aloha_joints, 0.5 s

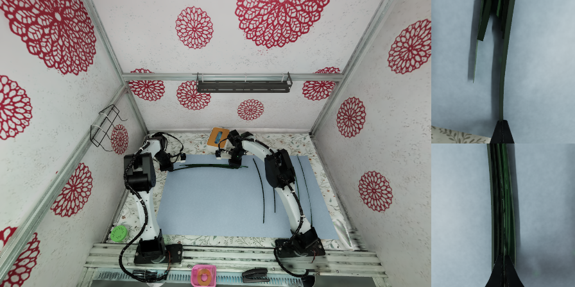R joints 25 141 119 -63 -13 -53, 436 -50 24, 2 25 -97, 98 -17 -2, 0. L joints 5 130 99 -60 10 79, 424 305 21, 0 -17 -99, -97 -25 4, 0. Camera -155 46 901, 66 -1 -75, -4 -100 -2
[0.082, 2.261, 1.722, -1.053, 0.166, 1.378, 0.00, 0.443, 2.457, 2.082, -1.106, -0.224, -0.918, 0.00]

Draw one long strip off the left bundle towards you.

[0.228, 2.071, 1.567, -1.096, 0.163, 1.569, 0.00, 0.443, 2.457, 2.082, -1.106, -0.224, -0.918, 0.00]
